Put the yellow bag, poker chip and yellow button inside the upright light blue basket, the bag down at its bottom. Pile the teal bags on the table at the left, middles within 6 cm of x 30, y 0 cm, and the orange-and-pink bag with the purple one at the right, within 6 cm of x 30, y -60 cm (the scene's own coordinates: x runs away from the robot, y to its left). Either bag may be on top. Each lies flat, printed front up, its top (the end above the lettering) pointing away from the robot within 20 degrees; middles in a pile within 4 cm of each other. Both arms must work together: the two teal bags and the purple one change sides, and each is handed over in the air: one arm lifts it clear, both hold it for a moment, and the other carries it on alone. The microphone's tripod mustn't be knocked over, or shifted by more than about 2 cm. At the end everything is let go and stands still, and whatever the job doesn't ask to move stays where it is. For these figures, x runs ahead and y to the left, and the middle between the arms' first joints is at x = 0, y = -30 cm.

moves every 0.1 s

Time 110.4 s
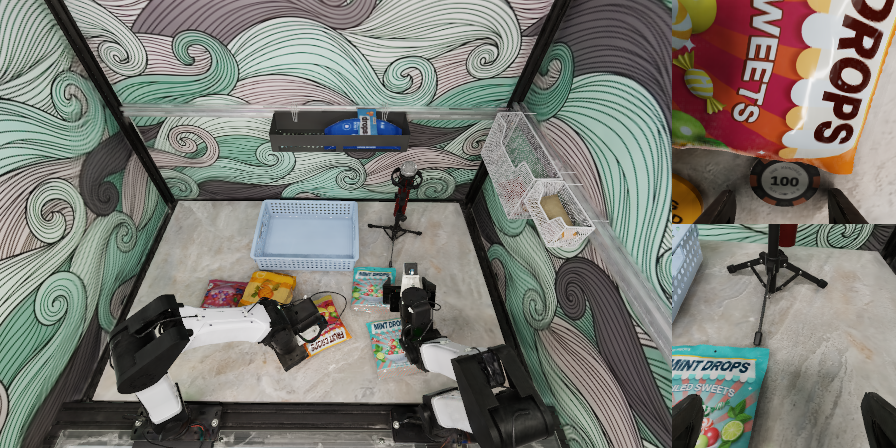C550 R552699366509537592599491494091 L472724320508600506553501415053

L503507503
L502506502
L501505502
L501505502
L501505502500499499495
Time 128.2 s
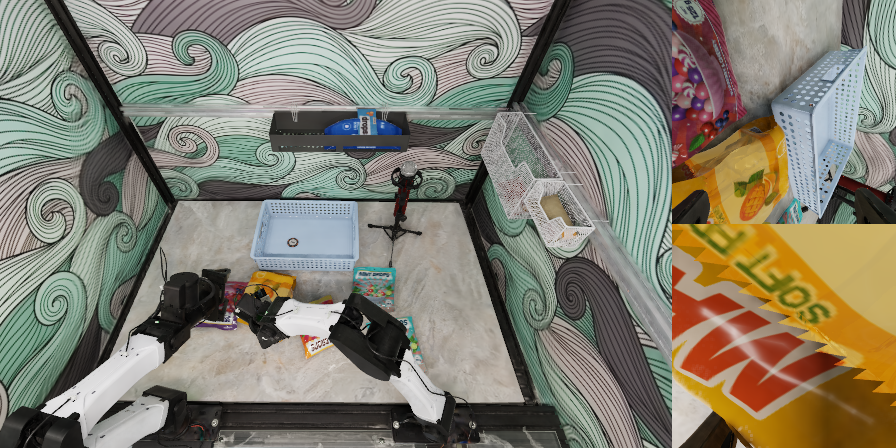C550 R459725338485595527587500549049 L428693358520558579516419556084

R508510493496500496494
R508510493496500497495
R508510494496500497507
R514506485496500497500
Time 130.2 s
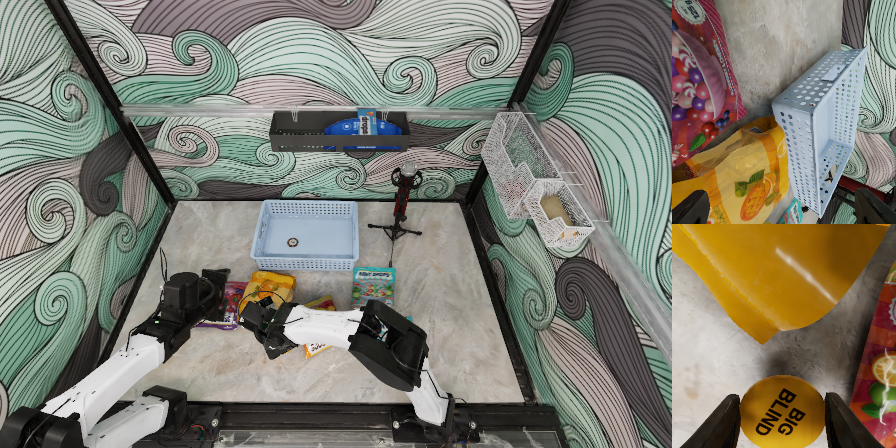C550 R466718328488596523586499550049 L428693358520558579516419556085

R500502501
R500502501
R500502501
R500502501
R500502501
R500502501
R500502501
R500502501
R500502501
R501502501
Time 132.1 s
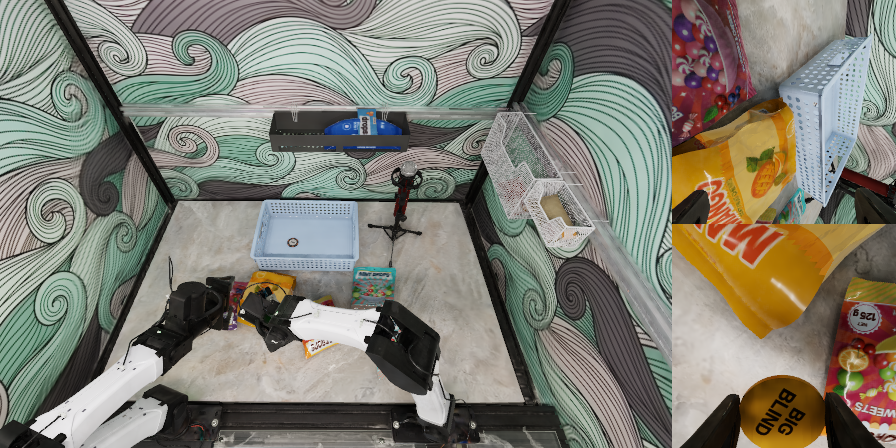C550 R466707332483594529585499552048 L432694352520558579516419556085

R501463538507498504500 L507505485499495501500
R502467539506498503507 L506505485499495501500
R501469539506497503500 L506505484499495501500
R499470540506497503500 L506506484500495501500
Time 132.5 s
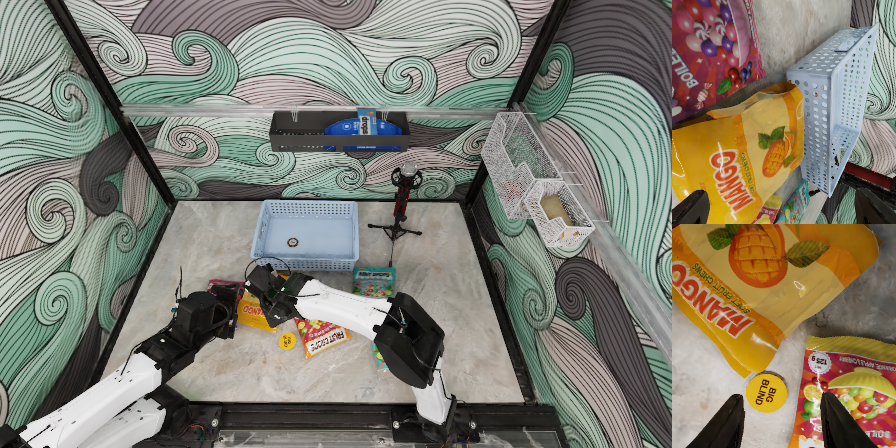C550 R466698345479591535586500552045 L436695347520558579516419556085

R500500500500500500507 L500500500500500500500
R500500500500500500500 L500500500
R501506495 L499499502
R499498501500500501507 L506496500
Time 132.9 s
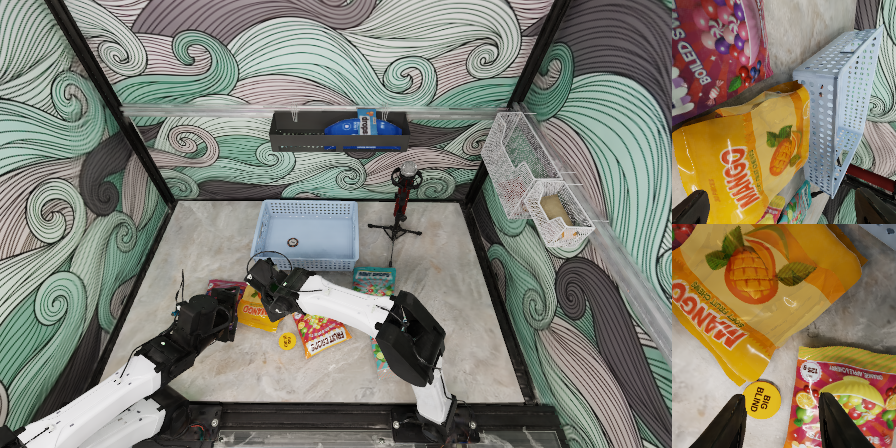C550 R466697346479591537586499552042 L436696346519559578515419557085

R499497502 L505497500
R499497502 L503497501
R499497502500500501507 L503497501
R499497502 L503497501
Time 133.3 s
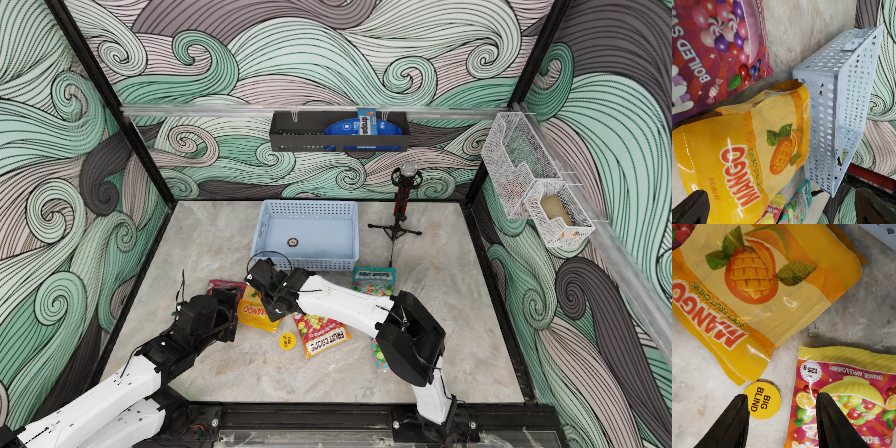C550 R466697346479591537586499552039 L436696346520559578516419557085

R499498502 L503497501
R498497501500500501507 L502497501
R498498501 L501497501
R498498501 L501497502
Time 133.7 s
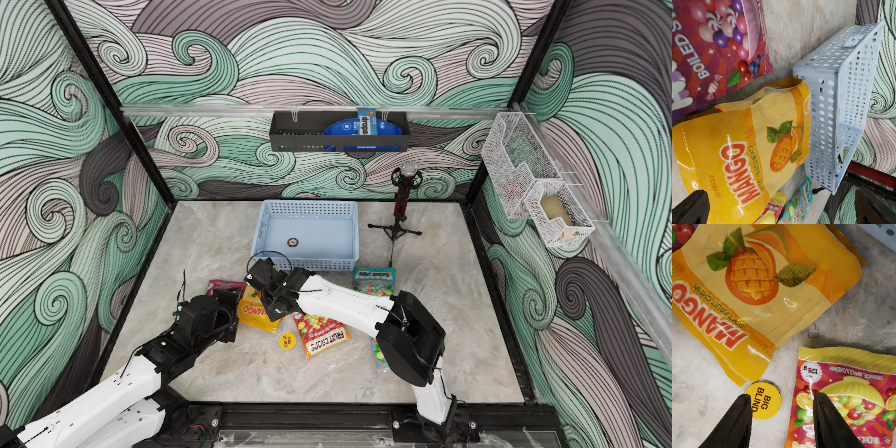C550 R466697346479591537586499552036 L437696346520559578516419557085

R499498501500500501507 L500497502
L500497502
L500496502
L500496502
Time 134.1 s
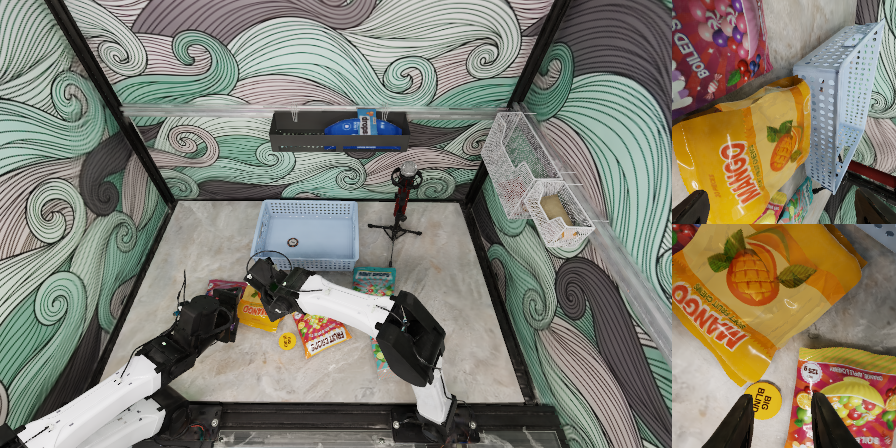C550 R466697346479591537586499552034 L437696346520559578516419557085

L500497502
L500498501
hold
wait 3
R499503495499492498500 L494500499
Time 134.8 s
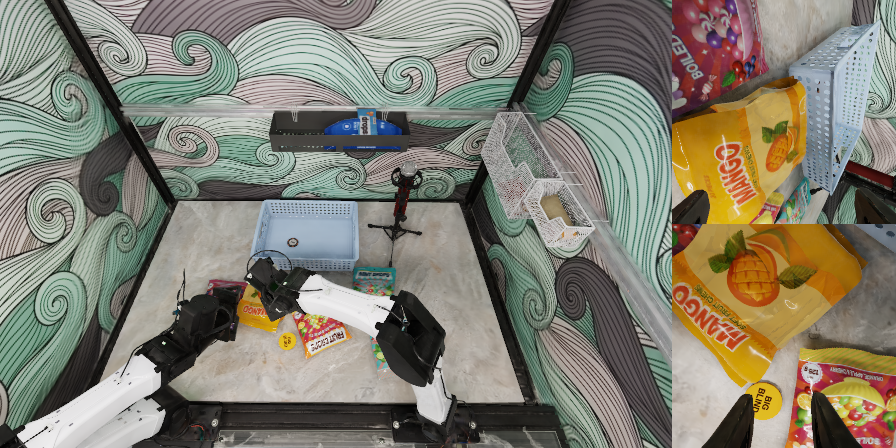C550 R465697347478591536585500552034 L437695346520558579516419556085

R499507490497485495500 L487500497
R500510486496479493514 L481500495
R502513484495476492500 L476503492
R505517482494474490505 L478510489495503501500
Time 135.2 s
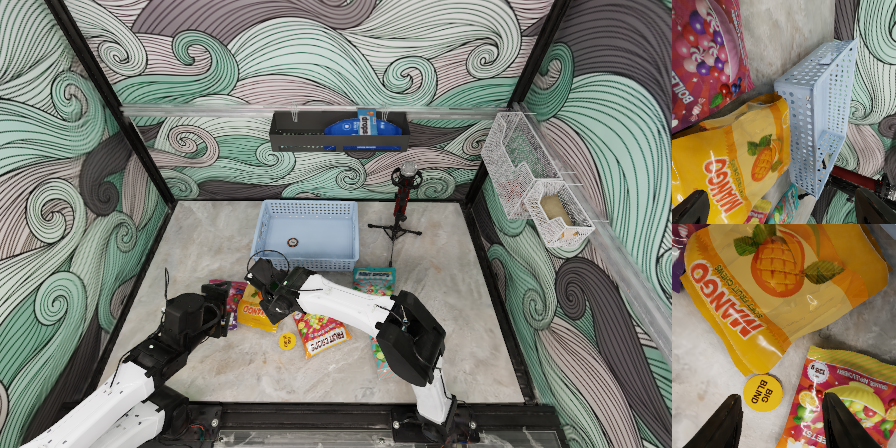C550 R464697344475592530575499566047 L430690348518553583513415552085

R507520481493473489500 L482516487493504501500
R508523480493473488508 L492519487492505501500
R509526479492473487509 L499519488493506501500
R509528478492472487516 L503518490494505500500
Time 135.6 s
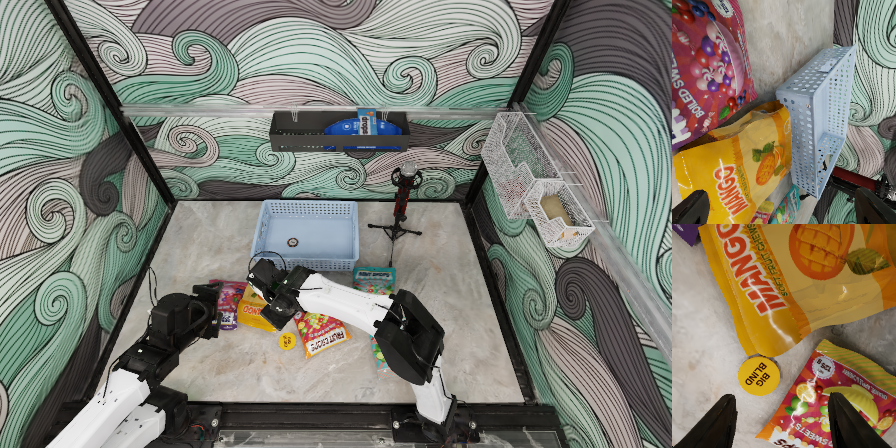C550 R465700340475595521557497582056 L427690346519554582515416552085

R509529478492472486511 L501517491494503500500
R510526479493473487510 L500515492495502500500
R509524480493475488500 L499515493495501500500
R509521482494479490500 L499512494496501500500
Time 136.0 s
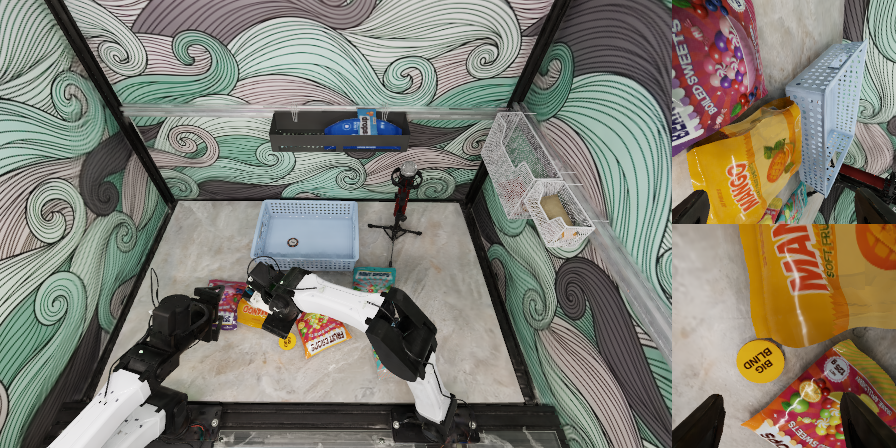C550 R466705337480597512537496593067 L427693345520557580516418555085

R508520483494483491500 L500507496
R507519484495485491500 L500502498
R507520484494486491500
R507520485494487491500
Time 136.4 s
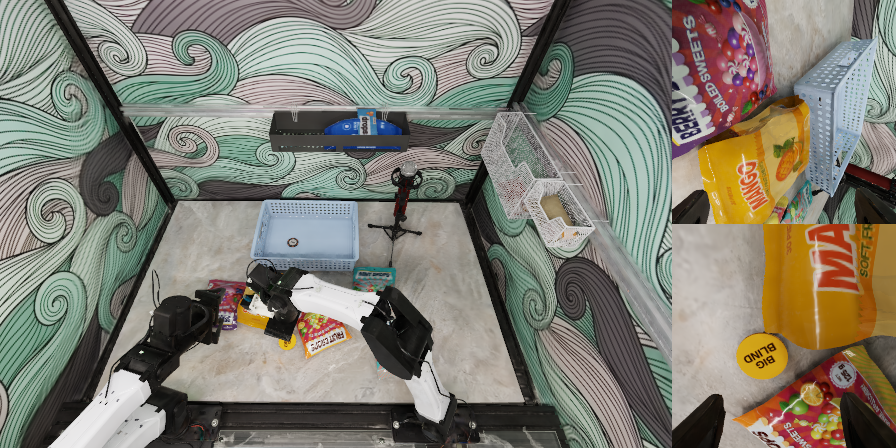C550 R466707335482598508525496597067 L427695344521559578516419556085

R507520484494487491500
R507517485495490492500
R506514486495493493500
R506512487495495494500
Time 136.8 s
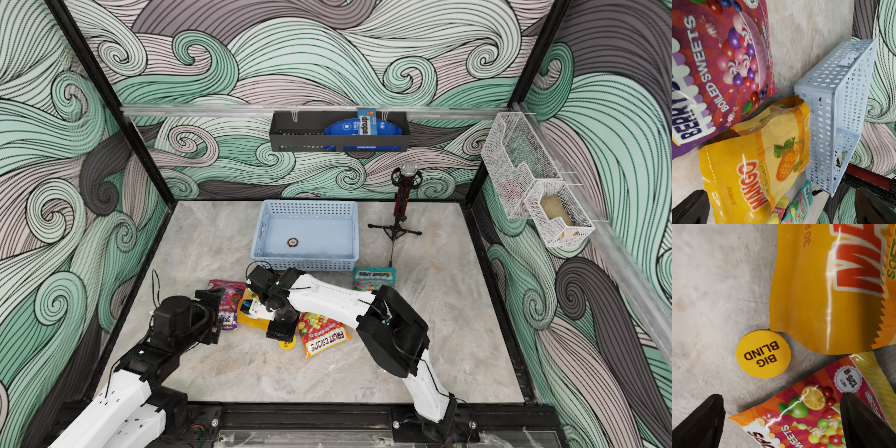C550 R467709335485599506519497598067 L427695344521559578516419556085

R505511487495496495500
R506512487495496495500
R506512487495497495500
R505511489496497495500
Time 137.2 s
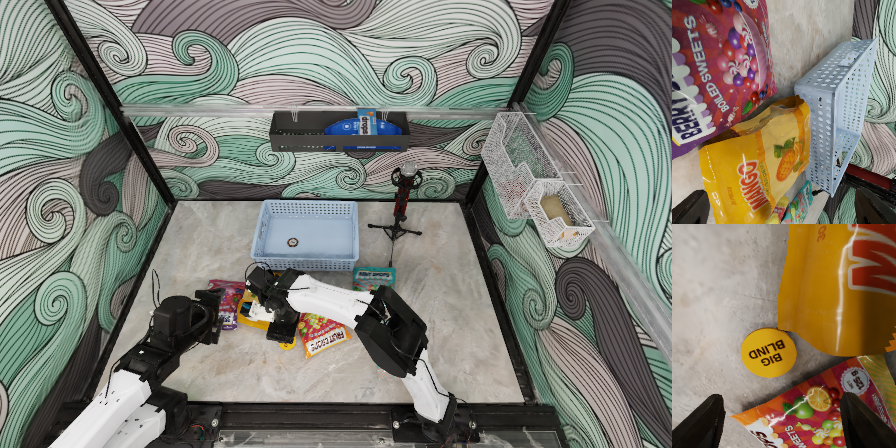C550 R467710333486599504517498599067 L427695344521559578516419556085

R504508492497498496500
R503504495
R502501498
hold
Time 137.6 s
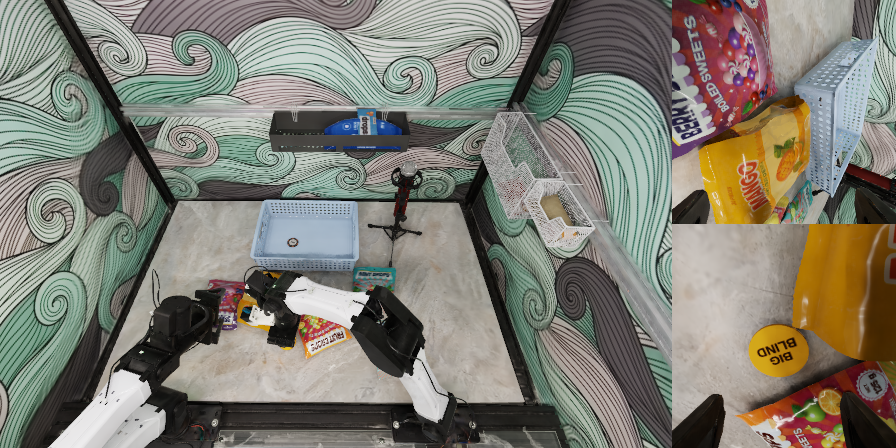C550 R468712331489599501515500599067 L427695344521559578516419556085

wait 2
R500512498
R501526496500501499500
R501533496
R499534499
R497527503
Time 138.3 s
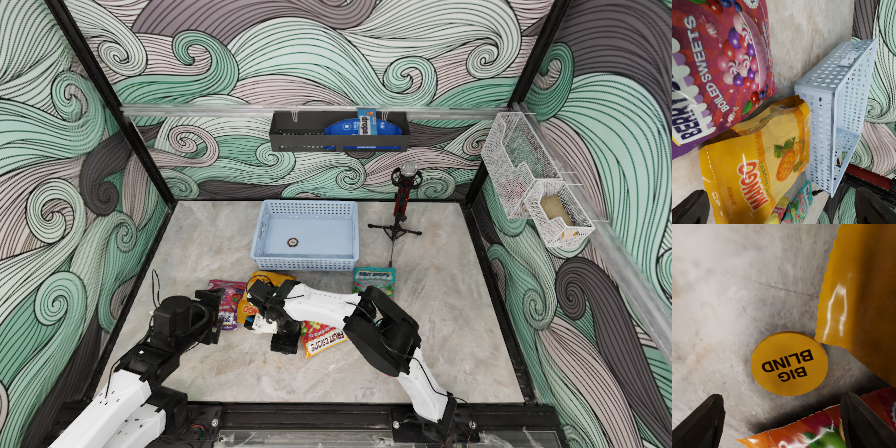C550 R469721329492600500514501599067 L427695344521559578516419556085

R496521504502502502500
R496516504502502502500
R497514504502502501500
R499512503
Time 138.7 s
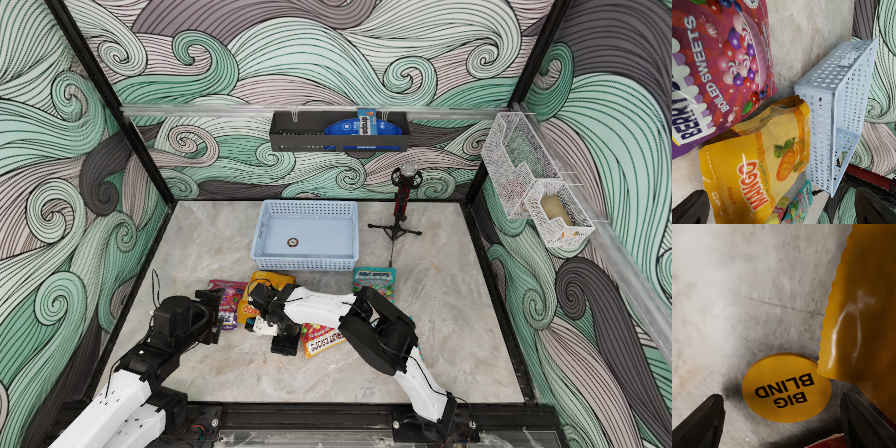C550 R468724330490600501514501599067 L427695344521559578516419556085

R500511502
R501509501
R501507501
R501507501501502499495
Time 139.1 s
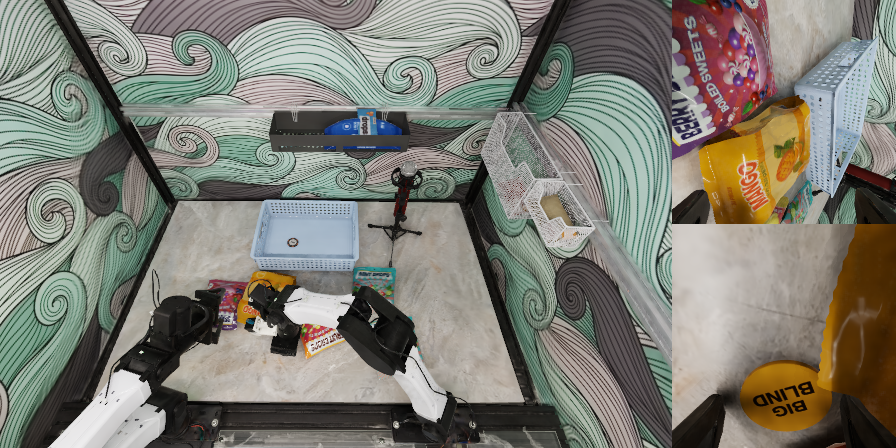C550 R468725330490599501514501599067 L427695344521559578516419556085

R502507501501502499495
R502506501500502499494
R503506500500501499494
R503506500500501499494
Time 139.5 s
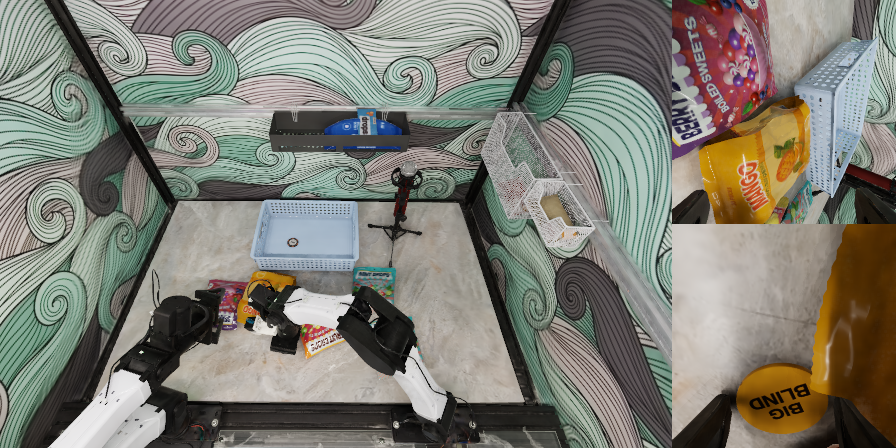C550 R468725331489599502516499599059 L427695344521559578516419556085

R503506499499500499494
R503506499499500499494
R504506499499500498494
R504506499499500498494
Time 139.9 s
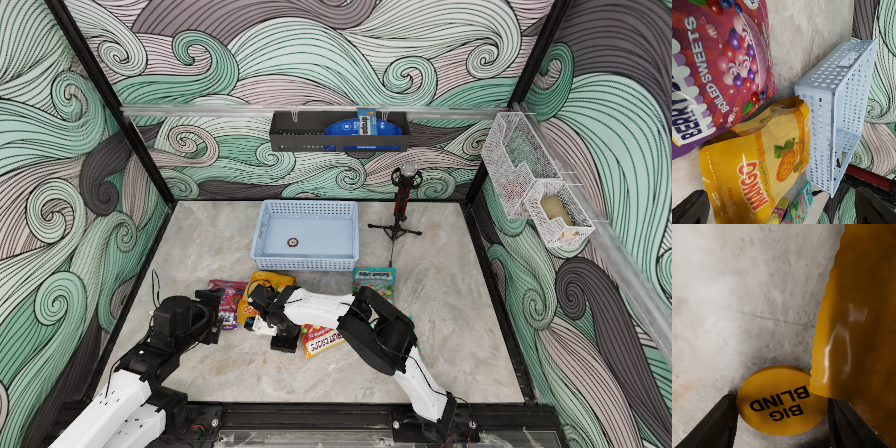C550 R467725331489599502516499599052 L427695344521559578516419556085

R504506499499500498494
R504506499499500498494
R505506499499500498494
R505506499499500498495
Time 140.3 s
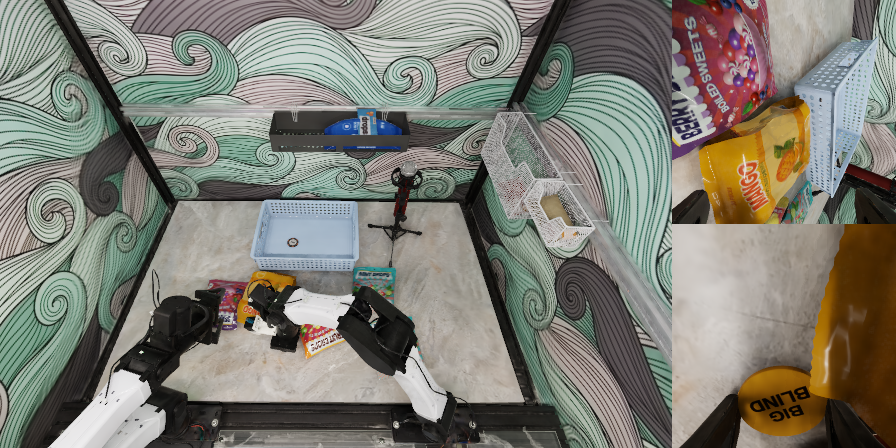C550 R467725331488599502516499599049 L427695344521559578516419556085

R505506499499500498495
R505502498499500498507
R505498498
R505493498
R505488498
R504480499
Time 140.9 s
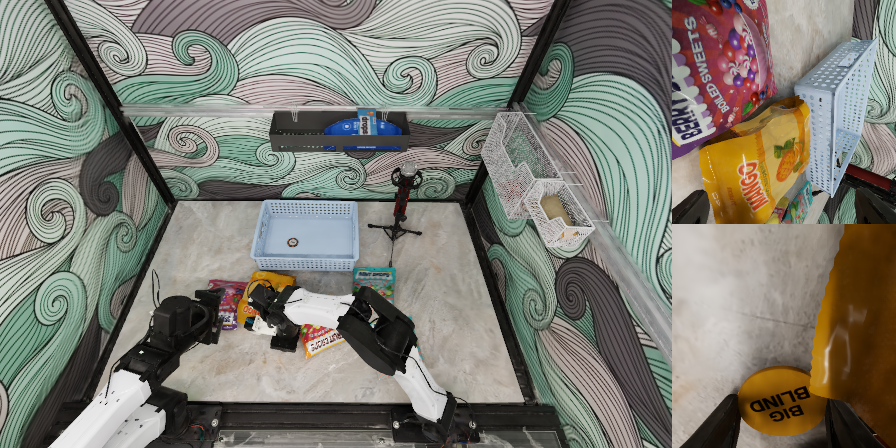C550 R467725331489599502516500599049 L427695344521559578516419556085

R504471499
R503472499
R499473502
R496475503502500503500
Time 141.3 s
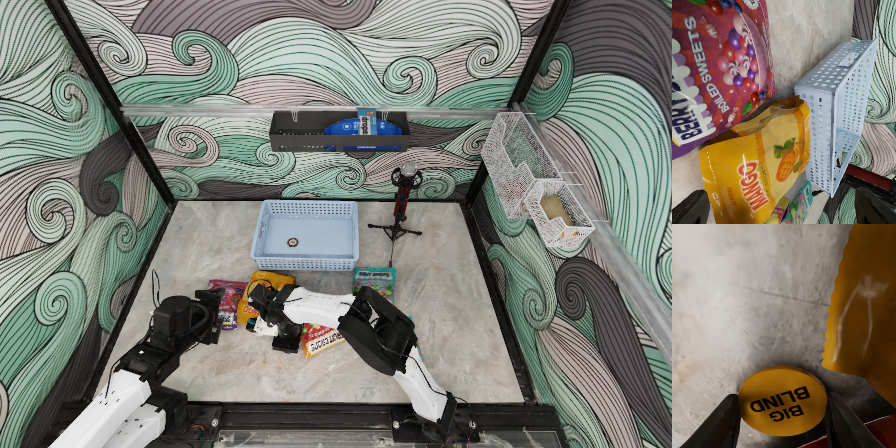C550 R470724329493600500516501599049 L427695344521559578516419556085

R494475504502500503500
R493475505503500504500
R493475505503500504500
R494478504503500504500
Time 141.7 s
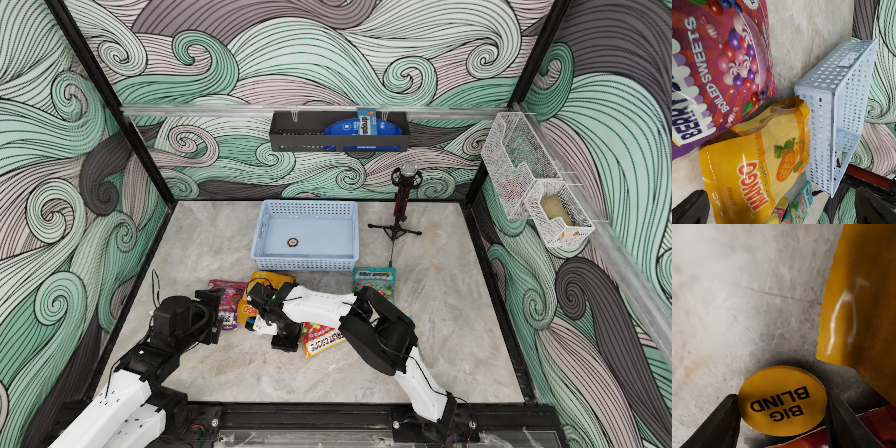C550 R469722330493600500516501599049 L427695344521559578516419556085

R496482503502500503500
R497488502
R499496501
hold
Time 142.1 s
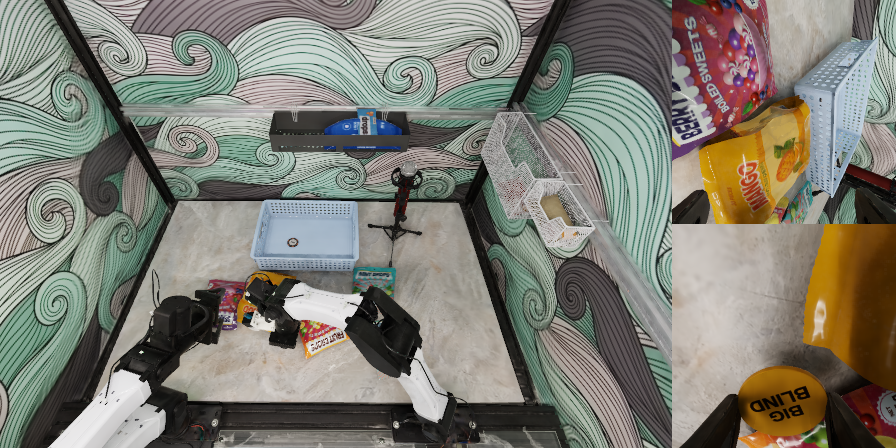C550 R468718330490599502516500599049 L427695344521559578516419556085

R501502500
R501502500
R500502500
R500502500
R500502500
R500502500
R500502500
R500502500
R500502500
R505490499500503501500 L505501498500498500500
R510477497500506502500 L511503496500497500500
R512465501500509503500 L516504493500496499500
